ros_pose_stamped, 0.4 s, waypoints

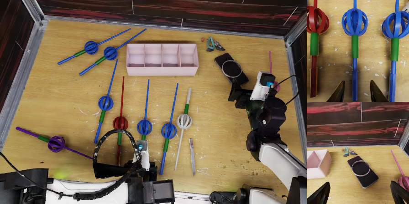R 377 -331 153, 97 -3 -24, -5 -100 -7, 94. L 131 30 52, 64 -5 -76, -7 -100 0, 40. Camera 1 6 846, 40 -2 -92, 0 -100 2
right_pose: {position: {x: 0.3766, y: -0.3307, z: 0.1532}, orientation: {x: -0.785, y: 0.041, z: -0.617, w: 0.011}}
right_gripper: {position: 0.0938}
left_pose: {position: {x: 0.1315, y: 0.0298, z: 0.0521}, orientation: {x: 0.938, y: -0.034, z: 0.344, w: 0.014}}
left_gripper: {position: 0.0400}

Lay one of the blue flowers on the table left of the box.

right_pose: {position: {x: 0.3761, y: -0.3307, z: 0.1531}, orientation: {x: -0.789, y: 0.042, z: -0.613, w: 0.011}}
left_pose: {position: {x: 0.1313, y: 0.0352, z: 0.0131}, orientation: {x: 0.940, y: -0.031, z: 0.340, w: 0.013}}
left_gripper: {position: 0.0399}
